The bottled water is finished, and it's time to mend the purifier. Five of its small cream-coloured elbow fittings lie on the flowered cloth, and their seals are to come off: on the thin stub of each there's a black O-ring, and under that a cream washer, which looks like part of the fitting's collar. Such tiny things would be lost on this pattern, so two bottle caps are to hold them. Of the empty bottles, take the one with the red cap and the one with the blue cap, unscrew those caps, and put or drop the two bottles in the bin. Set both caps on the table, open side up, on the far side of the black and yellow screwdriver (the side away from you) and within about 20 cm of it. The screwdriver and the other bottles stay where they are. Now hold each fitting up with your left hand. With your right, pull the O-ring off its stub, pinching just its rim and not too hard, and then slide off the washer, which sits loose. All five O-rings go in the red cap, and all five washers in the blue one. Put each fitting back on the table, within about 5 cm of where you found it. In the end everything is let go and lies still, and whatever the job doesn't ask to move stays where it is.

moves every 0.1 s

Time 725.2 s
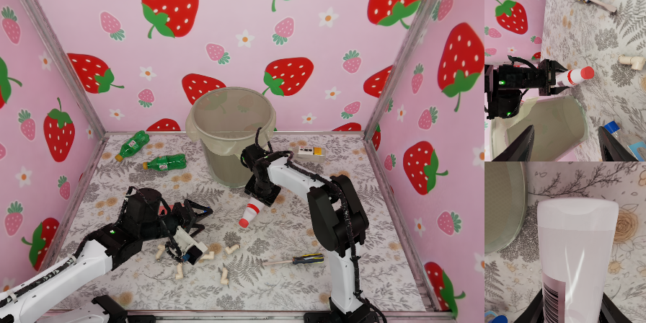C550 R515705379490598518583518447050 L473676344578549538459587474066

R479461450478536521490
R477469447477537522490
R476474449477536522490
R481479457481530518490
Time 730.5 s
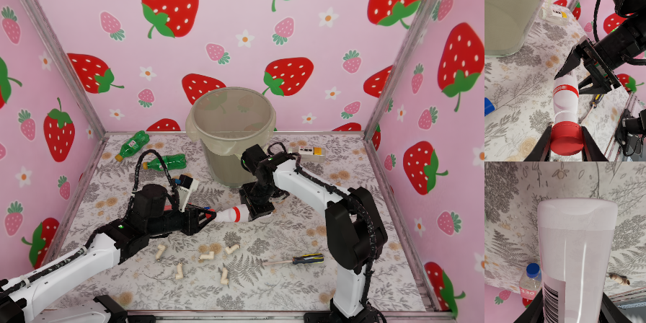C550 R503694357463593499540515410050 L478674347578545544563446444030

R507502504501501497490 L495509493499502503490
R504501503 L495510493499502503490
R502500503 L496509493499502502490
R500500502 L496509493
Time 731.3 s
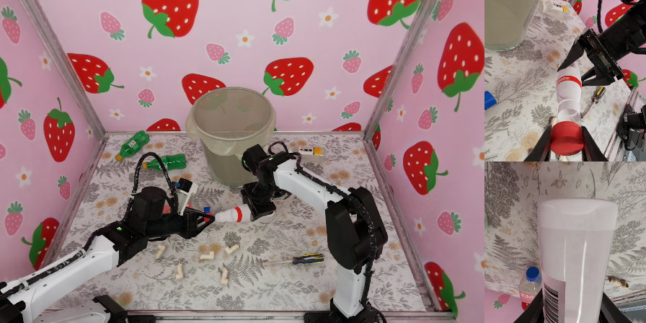C550 R505694357466594500540514409050 L477676345578547542563446444030

hold
hold
hold
R502483504508498499490 L501491500507498497490
R504466508515495497490 L502481499514497493490
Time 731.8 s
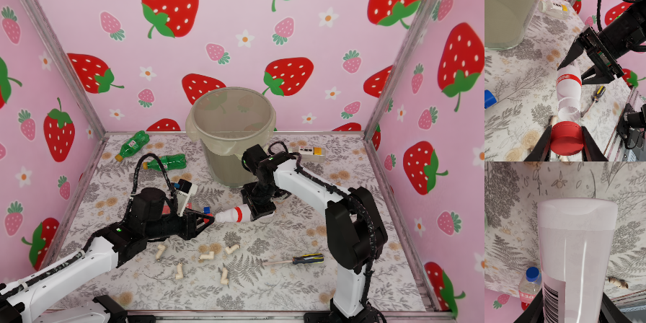C550 R505694357466594500540514410050 L476677345578546542563446443030

R508439513526491495490 L504465499525494487490
R510414517536488495490 L507450502534492482490
R512399517542486494490 L508444505537491479490
R515398516543485492490 L506440508537490478490
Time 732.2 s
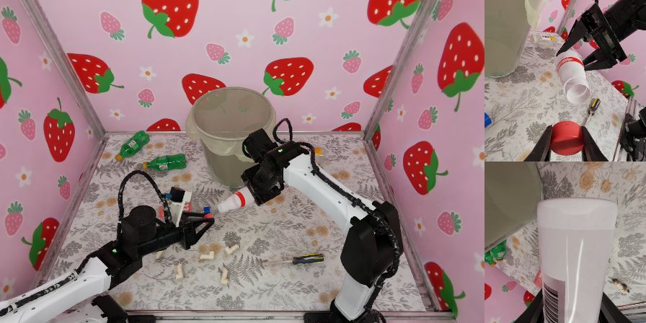C550 R507672364469591527551540424050 L478669342581523554558456431030

R517404517542486490490 L503444509531490480490
R518408517542486488490 L501447508527491482490
R518407518543486488490 L500458507519493487490
R517402517544486489490 L499471506512495491490
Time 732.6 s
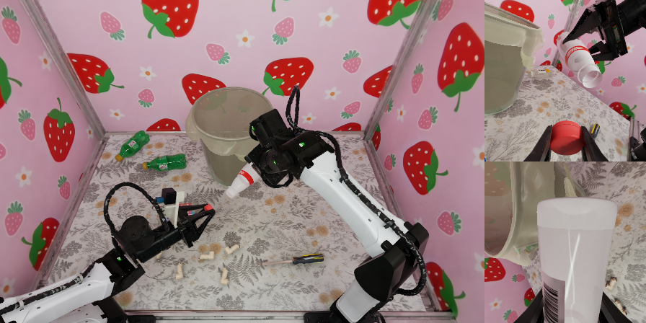C550 R512647370472579555566557452050 L479659343580499560556463426030

R516396518546486490490 L499481504508496494490
R514391520548485492490 L500488503505497496490
R510389526550485493490 L501491502503498497490
R507388531552485493490 L501493502502498498490
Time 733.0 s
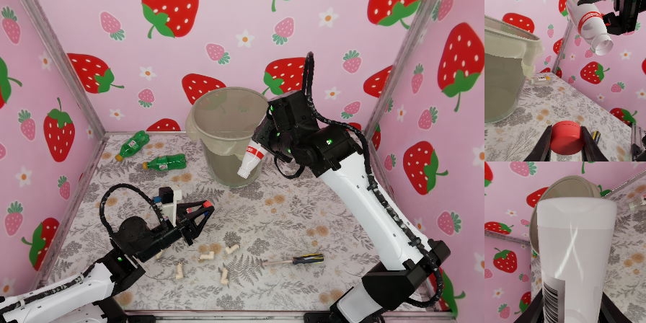C550 R515622377468557576578561487050 L478656344579495561556465425030

R494401547551485494490 L501494502502498498490
R481414559550484495490 L500495501
R468441566542486497490 L500496501
R460464567534488498490 L500498500
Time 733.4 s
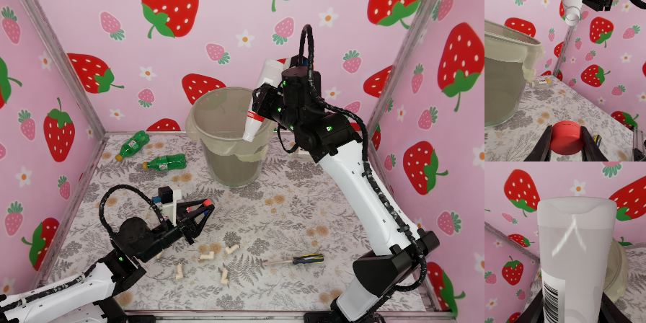C550 R513608396463532587583552517050 L478655344578493562557465425030

R459473559529489500490
R463469553528491503490
R469461546528493505490
R473458542527494506490
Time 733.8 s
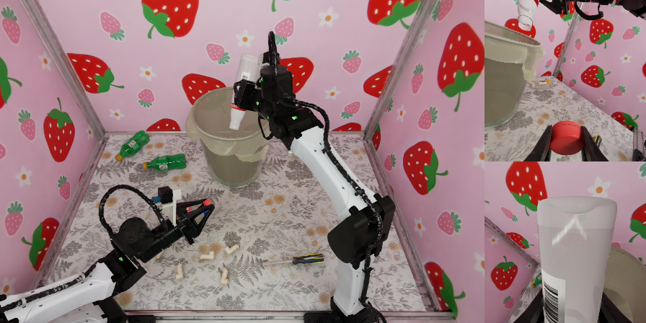C550 R501614415457524587584545530050 L478655344578492563557465425030

R479458531524495506490
R484460523521495506490
R491461510517496506490
R496459502515497507490
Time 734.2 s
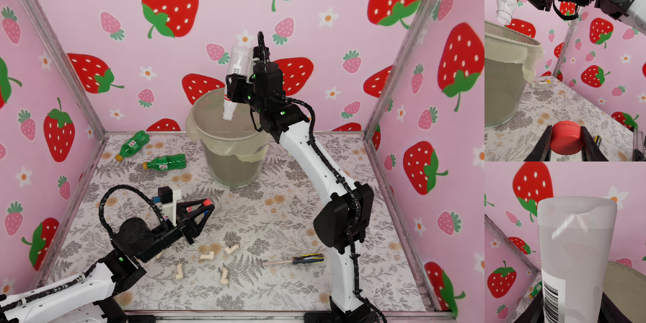C550 R496614424454516587583542536050 L479655344578492563557465425030

R499461496514498507490
R500462495513498507490
R500464495512499506490
R500466495511499506490
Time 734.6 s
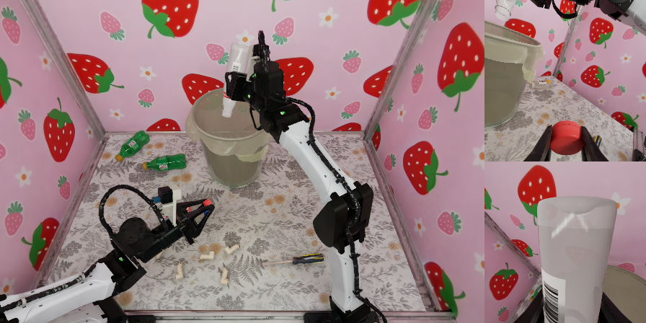C550 R496611425453513587582542538050 L479655344578492563557465425030

R501469495510499505490
R501472495509499505490
R501477495507499504490
R502482495505500503490
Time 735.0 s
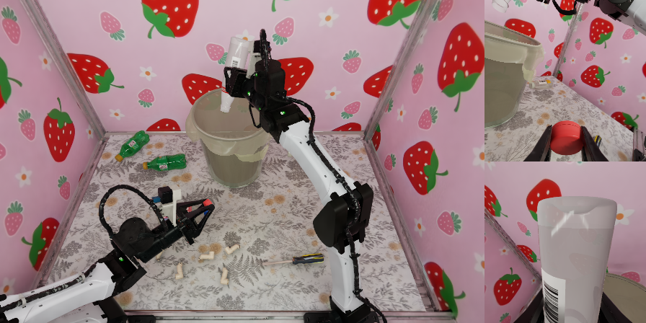C550 R495607425452506587581542541050 L479655344578492563557465425030

R502487496503500502490
R503491496
R502494496
R502497498
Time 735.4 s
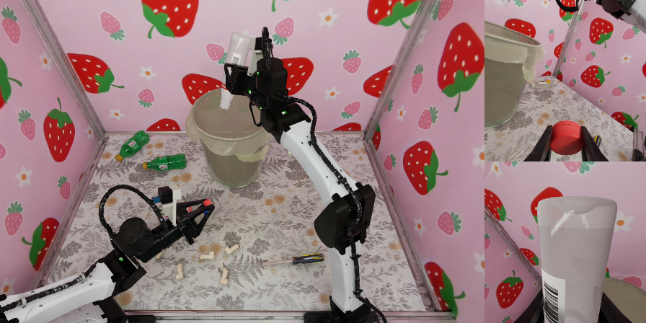C550 R496604424452503588580542543050 L479655344578492563557465425030

R501500499
R500504501
R499505502
R499505502
R499505502
R499505502
R499505502
R499505502
R499505501
R499505501
R499504501
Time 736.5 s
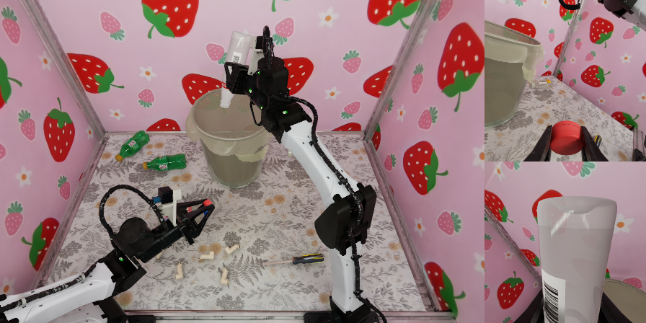C550 R496603423452502588580542543050 L479655344578492563557465425030

R499504501499500499520
R500504501499500499520
R500504501499500499514
R500504501
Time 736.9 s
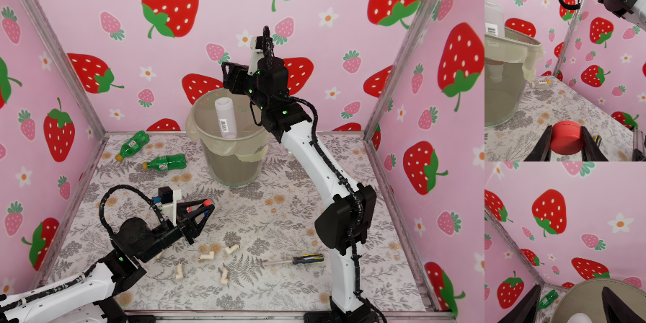C550 R496603423452503588580542543068 L479655344578492563557465425030

R500503501
R500503501
R508506486491495503500
R516509470483491505500
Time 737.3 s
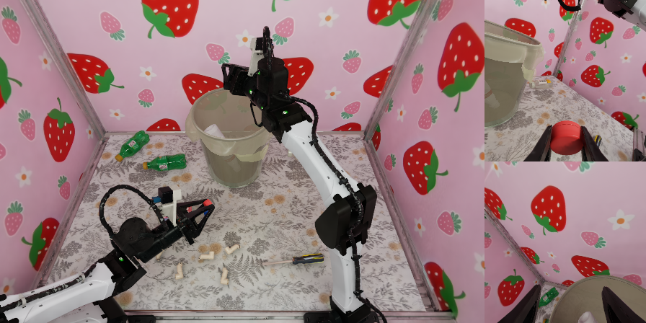C550 R496606423450507587579544542068 L479655344578492563557465425030

R526516444471483510500
R533511422464478514500
R519520411460475517500
R500535408458473518500
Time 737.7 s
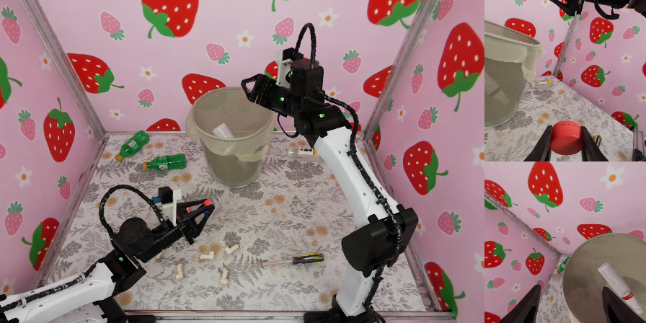C550 R508610403436524573566566536068 L479655344578492563557465425030

R480558413455472517500
R470571418453472515500
R469570421455473515500
R469561418458474516500
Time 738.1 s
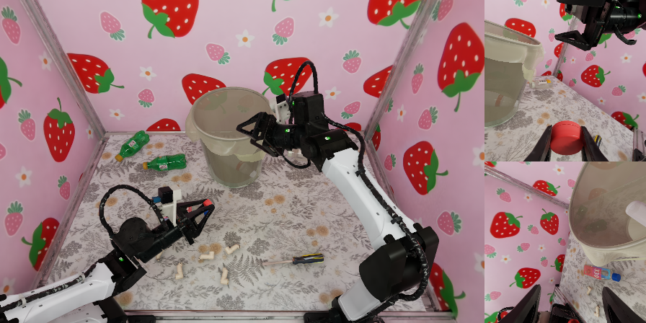C550 R501634379417539540548587514068 L479655344578492563557465425030

R472551416460474517500
R473543417463475518500
R466538424467476518500
R459538429469478517500
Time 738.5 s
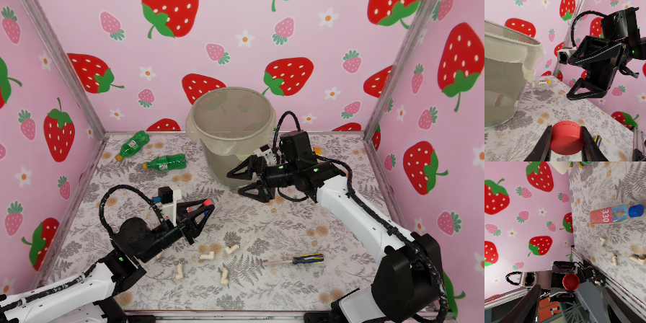C550 R493652357408537509536592488068 L479655344578492563557465425030

R457522451480484514500
R459507472490490511500
R468493491498496509500
R475497499500498506500
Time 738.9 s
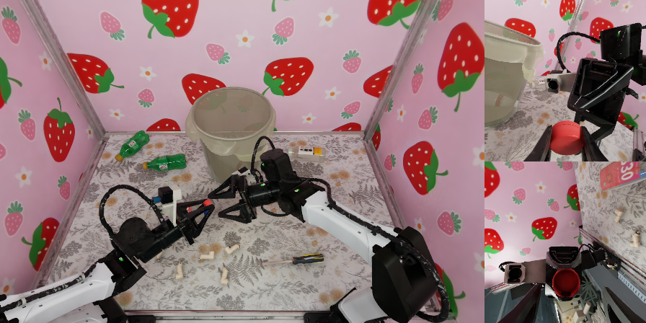C550 R480658344404527491529593476068 L479655344578492563557465425030

R485503501
R492506501
R495506501
R496507500
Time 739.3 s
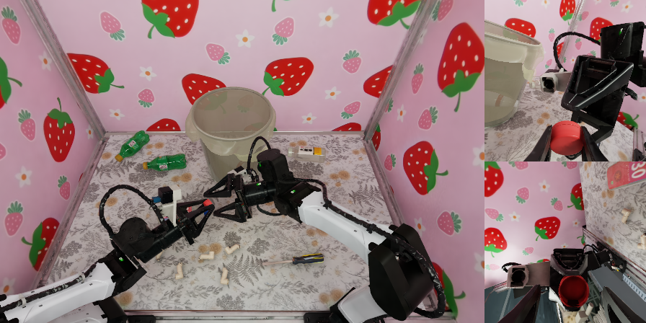C550 R477657344403524491526594476068 L479655344578492563557465425030

R497507500
R497508499
R497508499
R498507499
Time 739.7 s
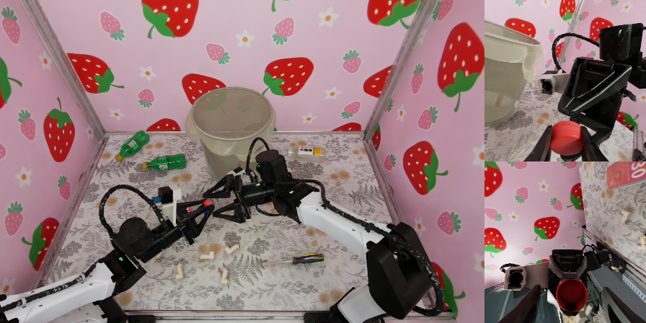C550 R477658344404525491526593476068 L479655344578492563557465425030

R499504500
hold
hold
hold
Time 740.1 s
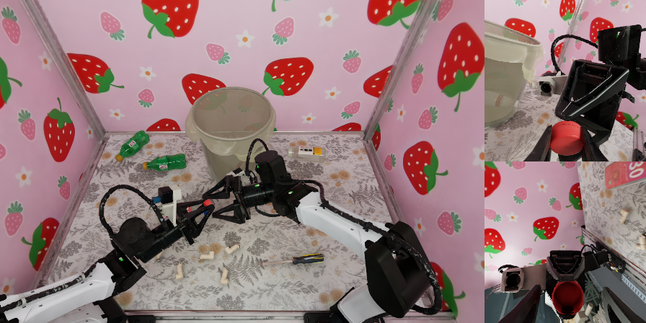C550 R476659344404525490527593476068 L479655344578492563557465425030

R501498500500500500460
R502495500500500500460
R502495500500500500475
R502496500499500499495 L500498501
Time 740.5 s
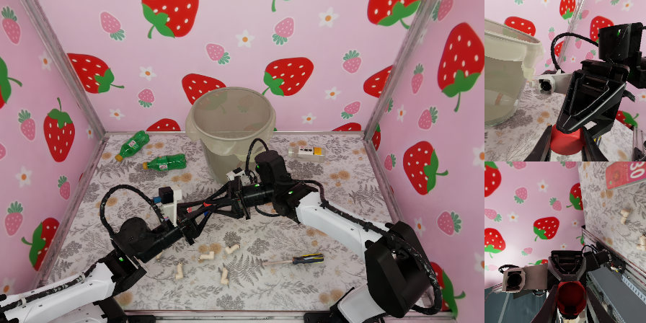C550 R476659344404525491526593476029 L479656344578493562557465425030

R502496499499500499495 L500498501
R502496499 L500498501
R502496499499500499506 L500498501
R502496500 L499498501
R501496499 L499498501
R501497499
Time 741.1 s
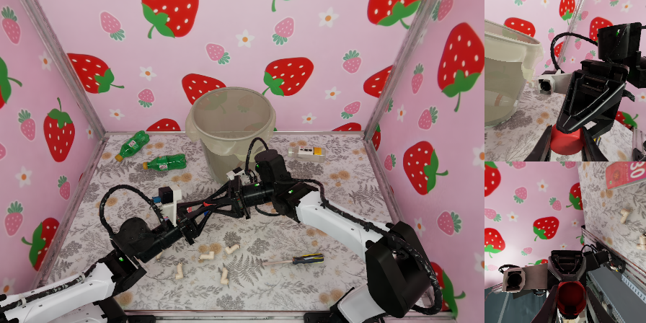C550 R476658344404525490527593476029 L479655344578493562556465425030

R501498499
R501498499
hold
hold
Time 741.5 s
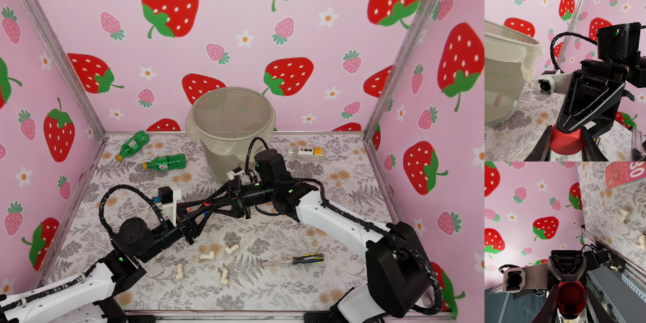C550 R476658344404526490527593476029 L479655344578492562556464425030

hold
L501500500500500501540
L501500500500500501540
R500498500 L500500500500500500540
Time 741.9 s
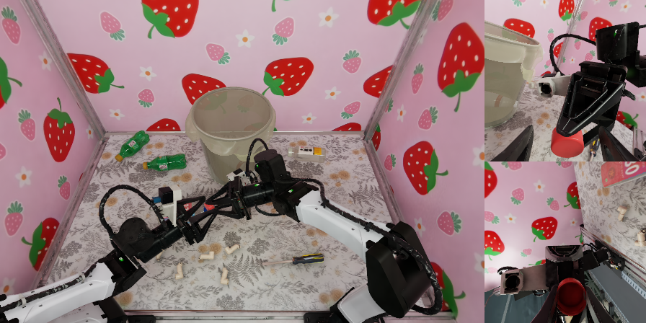C550 R477659344404527490529592473029 L479655344578492562556466425071

R500496501503500502500 L500500501499500500516
R499496501503499502500 L500500500499500500509
R499496501503499502500
R499497501503499502500
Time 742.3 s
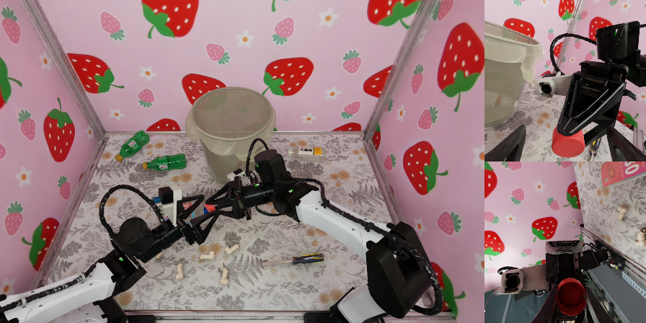C550 R477659344404527490529592473029 L479655344578493562556466425083

R499497501503499502500
R516496503504500500500 L487503494499502502500
R533497505505500497500 L474506487499503504500
R551513508510501487500 L463518496498510516500
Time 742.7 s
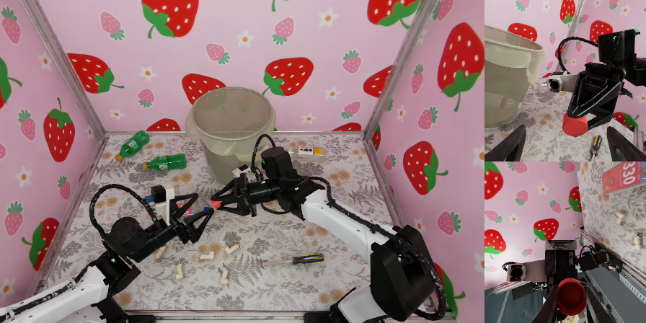C550 R483657347404527494528593478029 L473651343577491563557468425083

R559530508514501477500 L462538506494517529500
R559545505515500470500 L468555514489523538500
R560556502515501466500 L478558509486529539500
R561559501515501465500 L481555500487533537500
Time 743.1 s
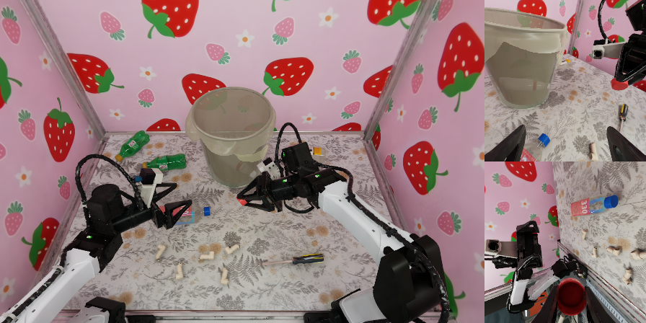C550 R498663352411546503545589491029 L459659354579517559561482423083

R562557502516501464500 L479552496488533535500
R564559503517501463500 L474551496489532535500
R567563504516502461500 L470550496489531535500
R573567506517503459500 L465553497488531538500
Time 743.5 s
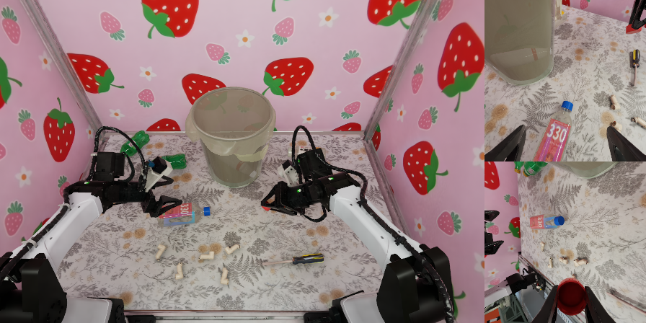C550 R519677356433571520574567507029 L449673364577555533542497409083

R578567510519504457500 L459556498487530541500
R580566513522505456500 L462560495487526537500
R580562518524504455500 L465564490487522532500
R575561521524504458500 L476557482488515521500
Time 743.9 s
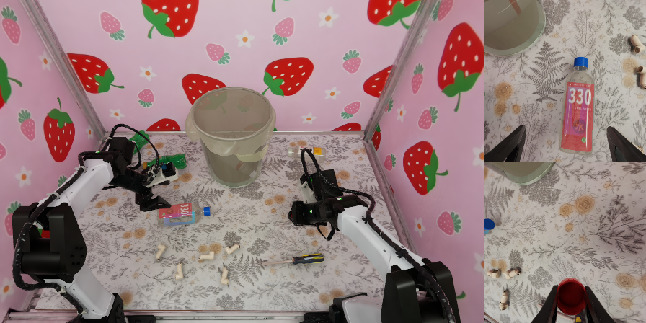C550 R542696357466586539594531513029 L439689370558580514519503402083

R570561523523504461500 L485547481491509513500
R549551519517503472500 L492529483493505506500
R529539516512502483500 L496521483493502502500
R514522515508501491500 L498515485493501501500
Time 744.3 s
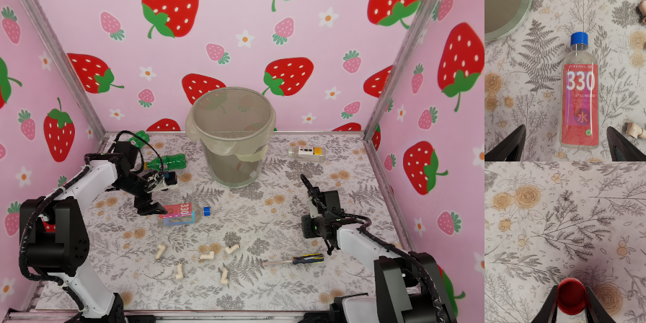C550 R554710360488586550599506514029 L436694369552585511514505401083

R508515510505501495500 L499515484492501500500
R506511504502502496500 L500514483491500500500
R506512498499502497500 L500514482491500499500
R506514494496502497500 L500512484491500499500
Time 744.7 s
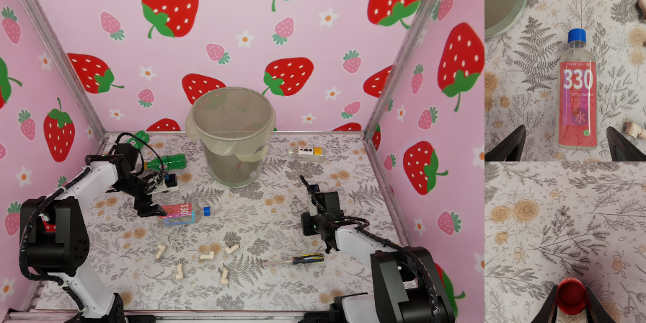C550 R555710364489581557599503515029 L435696368551585510513503401083

R506515492495502497500 L500509488493500499500
R506515491495502497500 L500504493496500499500
R506515491495502497500 L500501496
R505513492495501498500
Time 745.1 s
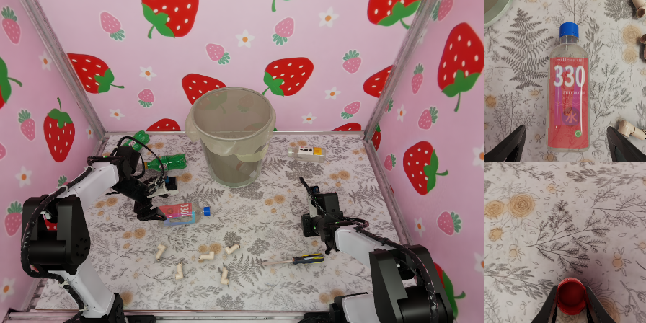C550 R556712363491583556599501514029 L435698365551586506513499401083

R503509495497501499500
R502504497
R501502498
hold
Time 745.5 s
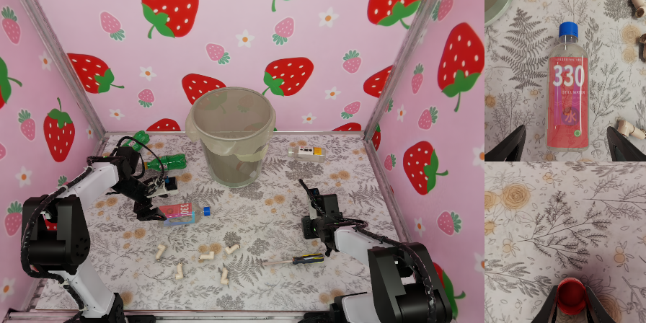C550 R556713362492584554599501514029 L435698365551586505513498401083

hold
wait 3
R500500500500500500538
R500500500500500500538
R500500500500500500521
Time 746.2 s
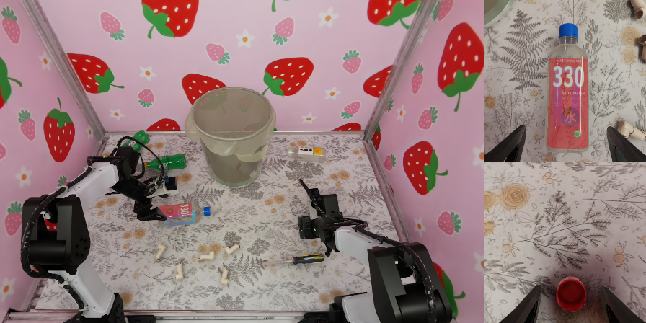C550 R556713362492584554599501514066 L435698365552586505513498401083

hold
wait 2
R498483499499500501500 L502507500
R496466499499500502500 L503514500
R473453490492502517500 L508524500
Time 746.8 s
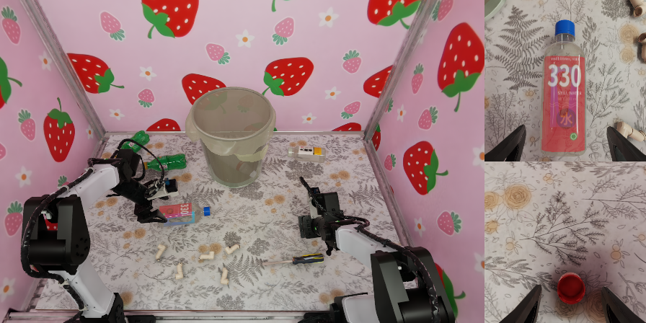C550 R556709362491584553599502513066 L435700364552586504513497401083

R451447481486504531500 L512529503
R432457466477505544500 L515531507
R422468454471505550500 L518530508
R419471450468506553500 L517523509
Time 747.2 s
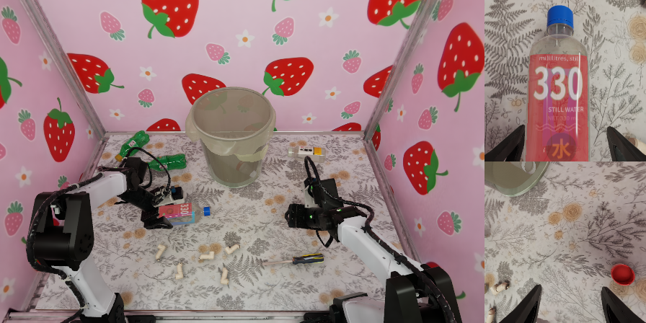C550 R539697357462582543592539505066 L439709363552585503512497401083

R417465453468506555500 L513518509
R416458458470507557500 L508510509502497501500
R416455460471507558500 L505507506
R422456464473506555500 L504504504
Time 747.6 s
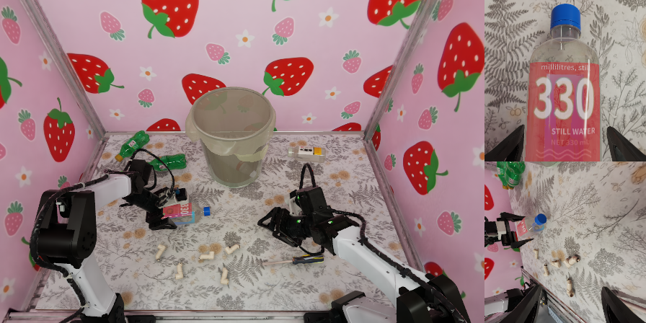C550 R517692345431566529565575486066 L440712365552585506513498401083

R427452471475506552500 L504504503
R442452483482506544500 L504503502
R454453490488505537500 L503503502
R471460498494504526500 L502503501
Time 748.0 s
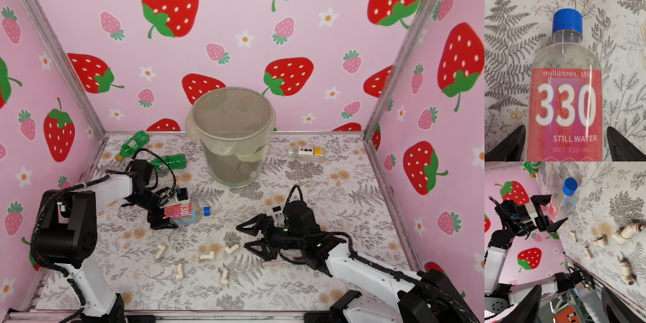C550 R497686335410537522527589462066 L442712365552585506514499401083

R483469502498502517500 L500503501
R491478503501501510500 L499503501
R495485502502500506500 L498502500
R496490500502499504500 L498501500
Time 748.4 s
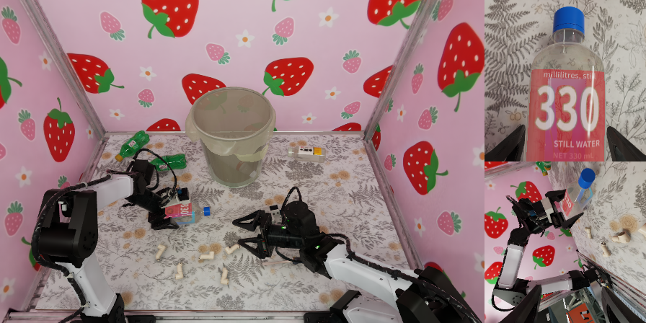C550 R494681336407529524517590460066 L442713365552585506515498401083

R496492500502499503500
R497494499502499502500
R497496499
R498497499
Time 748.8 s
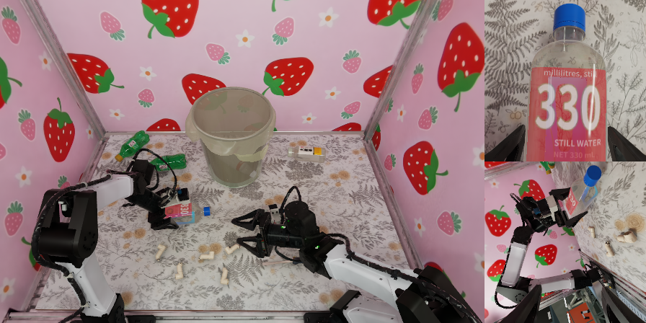C550 R493679336407527524516591461066 L441713365551586506515498401083

R499498499
hold
hold
L500500500500501500461
L500500500500501500461
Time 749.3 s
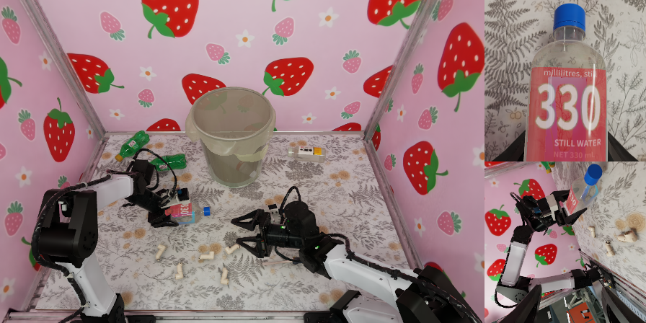C550 R493679336407526524516591461066 L441713365551586506515498401066

L500500500500501500479
L500500500500500500489
L500500500500500500490
L500500500500500500490
L501482499500501499490
L501464499
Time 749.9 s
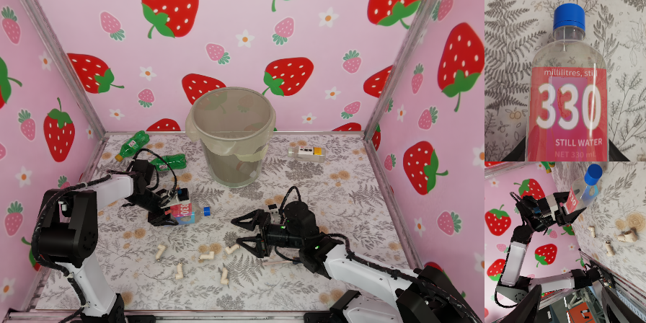C550 R493679336407526524516591461066 L441713365551586506515498401056

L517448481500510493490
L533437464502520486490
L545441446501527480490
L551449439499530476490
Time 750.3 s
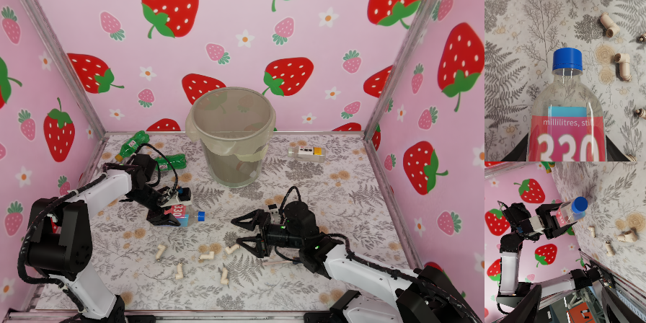C550 R493679336407526524516591461066 L447700358556583498500497400056

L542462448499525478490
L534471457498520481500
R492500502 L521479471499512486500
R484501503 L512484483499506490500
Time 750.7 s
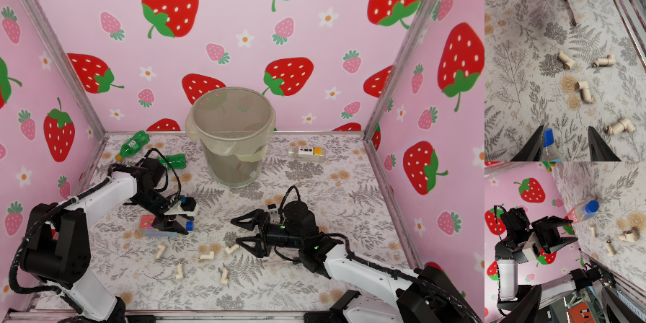C550 R492679336406527523516591461066 L458693345566573482476497403045

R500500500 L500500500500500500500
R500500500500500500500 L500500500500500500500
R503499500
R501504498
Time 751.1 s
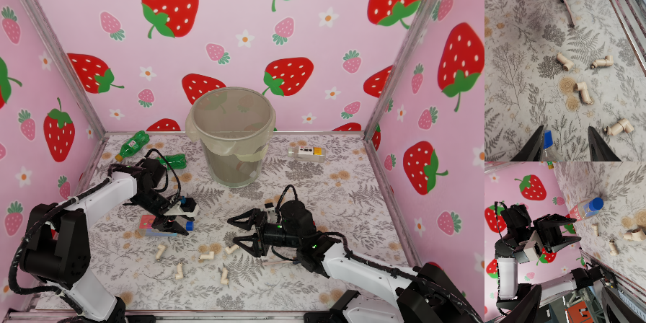C550 R491677335406526523516591463066 L458693345566573482476498403045

R501506500
R501506500
R501506500 L484500505501497505533
R501506500 L468500510501494509532
